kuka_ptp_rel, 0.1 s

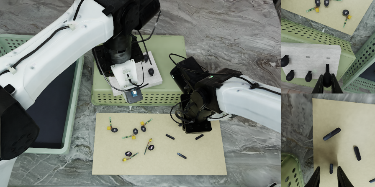R joints 30 96 53 -43 3 115, 248 -171 25, 8 -1 -100, -99 -7 -8, 30. L joints -41 126 125 -86 -1 119, 334 22 152, 6 -1 -100, -34 94 -3, 14. Camera 4 9 712, 43 -6 -90, -3 -100 6

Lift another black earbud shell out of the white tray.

R: PTP_REL {A1 0.02, A2 -0.33, A3 0.39, A4 -0.67, A5 0.01, A6 0.02}
R: GRIP(30.3)
L: GRIP(0.0)
